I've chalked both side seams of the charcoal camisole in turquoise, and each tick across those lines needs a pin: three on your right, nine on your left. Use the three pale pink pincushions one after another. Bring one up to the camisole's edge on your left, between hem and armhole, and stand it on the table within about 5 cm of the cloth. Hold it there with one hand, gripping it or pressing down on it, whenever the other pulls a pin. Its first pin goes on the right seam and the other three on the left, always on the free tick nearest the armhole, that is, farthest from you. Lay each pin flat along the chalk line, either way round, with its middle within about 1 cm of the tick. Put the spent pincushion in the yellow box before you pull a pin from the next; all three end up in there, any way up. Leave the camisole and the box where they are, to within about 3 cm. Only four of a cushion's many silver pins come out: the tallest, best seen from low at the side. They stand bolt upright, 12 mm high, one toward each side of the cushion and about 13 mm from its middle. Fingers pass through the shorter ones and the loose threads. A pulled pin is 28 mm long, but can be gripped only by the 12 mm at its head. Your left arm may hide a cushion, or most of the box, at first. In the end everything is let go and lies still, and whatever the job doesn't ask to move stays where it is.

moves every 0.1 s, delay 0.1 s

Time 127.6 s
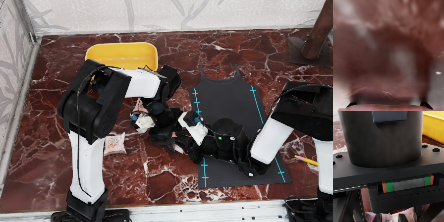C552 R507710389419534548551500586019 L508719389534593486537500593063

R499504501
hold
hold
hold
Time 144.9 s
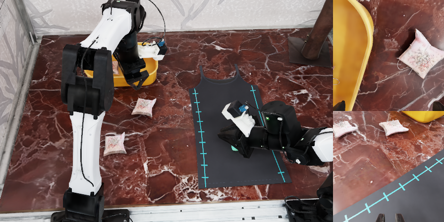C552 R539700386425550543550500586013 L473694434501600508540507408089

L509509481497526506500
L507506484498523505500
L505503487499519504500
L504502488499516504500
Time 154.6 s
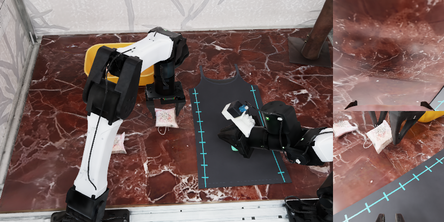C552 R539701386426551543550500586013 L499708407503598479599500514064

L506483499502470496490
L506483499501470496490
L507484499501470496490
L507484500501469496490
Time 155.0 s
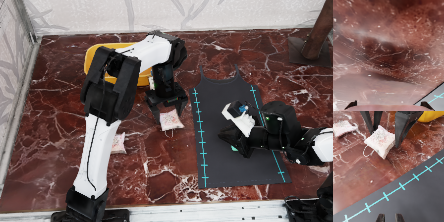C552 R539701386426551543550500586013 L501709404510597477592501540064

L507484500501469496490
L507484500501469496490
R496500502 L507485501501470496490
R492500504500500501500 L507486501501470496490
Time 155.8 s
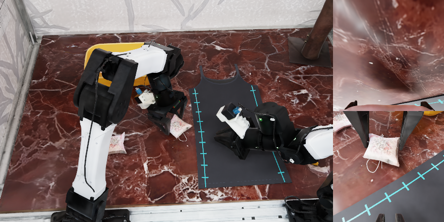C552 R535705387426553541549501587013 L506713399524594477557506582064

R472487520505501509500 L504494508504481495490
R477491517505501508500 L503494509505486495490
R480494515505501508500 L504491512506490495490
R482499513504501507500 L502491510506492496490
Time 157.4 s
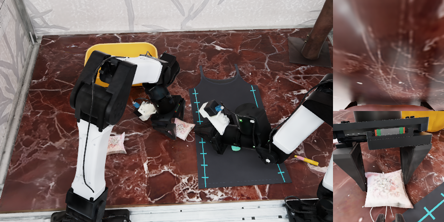C552 R523709395422543545550500587013 L509718401536592484538501592064

R497499503 L493502500502499503490
R498500502 L493501500501499503490
L493502500501499503490
L493502500501499503490
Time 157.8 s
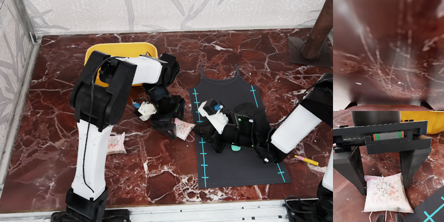C552 R522709396421542545550500586013 L509718401537592484538501592064

L493501500501499503490
L493501500501499503490
L493501500501499503490
L493501500501499503490
R497501502 L493501500501499503490
R494502503 L493501500501499503490
R493502504 L493501500501499503490
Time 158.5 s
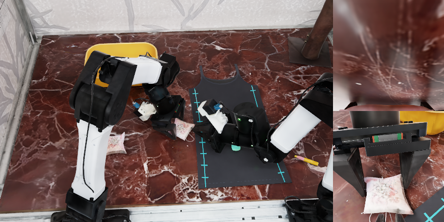C552 R522709397421541546550501586013 L509718401537592485538500592064

R493503503 L493501500501499503490
R492503503 L493501500501499503490
R492503502 L493501500501499503490
R494502501 L493501500501499503490
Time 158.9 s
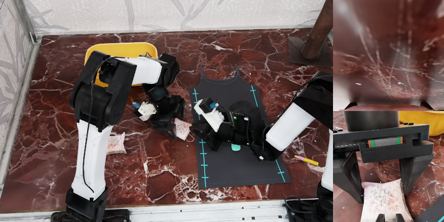C552 R519710398421541545550501586013 L509718401537592485538500592064

R497501500 L493501500501499504490
L493501500501499504490
L493501500501499504490
L493501500501499503490
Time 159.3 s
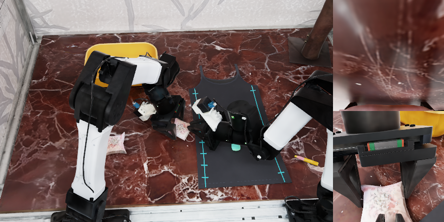C552 R518710399421541545550501587013 L509719401537592485538500592064

L493501500500499503490
L493501500500499504490
L494501500500499503490
L494501500500499503490
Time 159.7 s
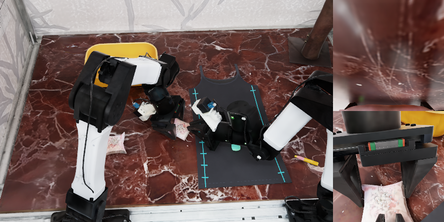C552 R518710398421541545550501587013 L509719401537592486538499593064

L495501500
L496501499
L497501499
L497501499
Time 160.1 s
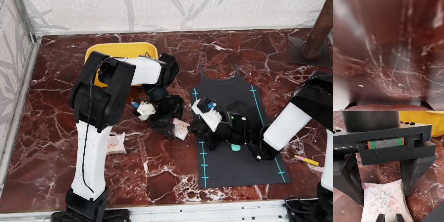C552 R518710398421541545550501587013 L508719401535593486537500593064

L498501499
L499501499
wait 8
R497501501
R494502502
R492503503
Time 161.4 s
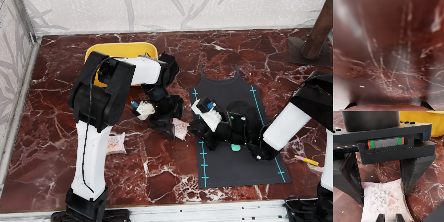C552 R517710399421541545550501587013 L508719401535593487537500593064

R492503504
R493502504
R493502504
R496502503
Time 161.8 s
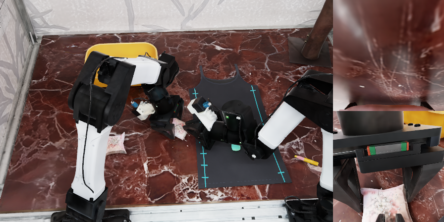C552 R515711400421541545550501587013 L508719401535593487537500593064

R498502501
hold
hold
hold
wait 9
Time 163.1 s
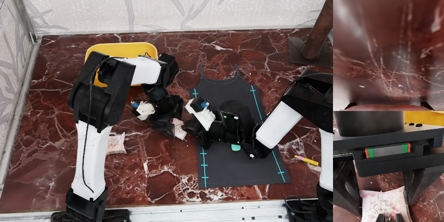C552 R514712400421542545550501587013 L508719401535593487537500593064

R500500500500500500488
R500500500500500500488
hold
hold
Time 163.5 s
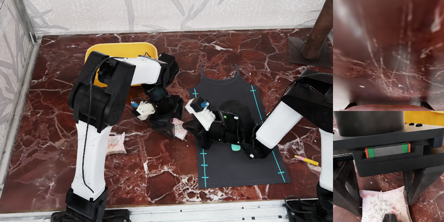C552 R514712400421542545550501587001 L508719401535593487537500593064

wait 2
R500495500
R501491500
R503484499
R505476498
R514475495499502500500
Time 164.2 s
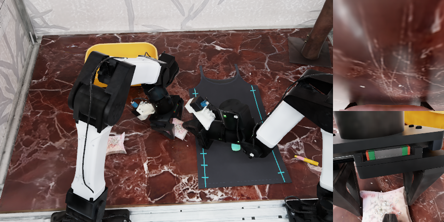C552 R514710400421542545550501587001 L508719401535593486537500593064

R524479492497503498500
R536491494490507494500
R543501498485510491500
R547508502480513488500
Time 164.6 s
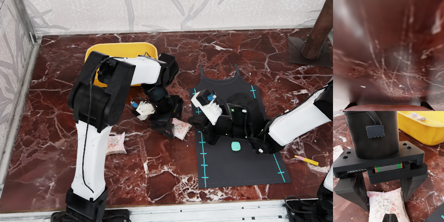C552 R518702398422543546552503585001 L508719401534593486537500593064

R550514501478514486500
R550517499476515485500
R548513501476515486500
R547510501476515487500
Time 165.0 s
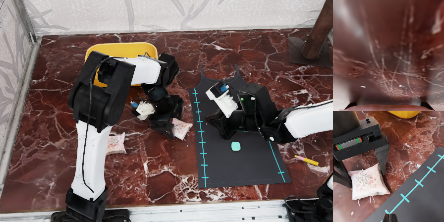C552 R532703400435560546565512575001 L508719401534593486537500593064

R547509500476515487500
R547508497476514487500
R547508495476514487500
R547506494476513488500
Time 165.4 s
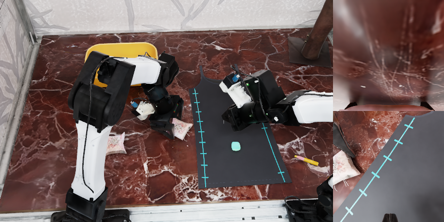C552 R545704404451577541578517560001 L508719401534593486537500593064

R546506493476513488500
R545506492476513488500
R545509490475513488500
R546510489474513488500
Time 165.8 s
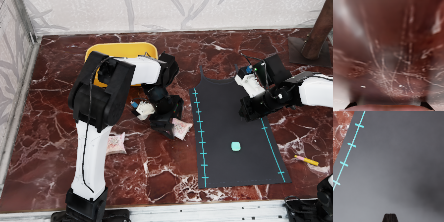C552 R557704406466588532588518543001 L508719401534593486537500593064

R546509489474513488500
R543509489475513489500
R539510488477511490500
R530509486482508492500
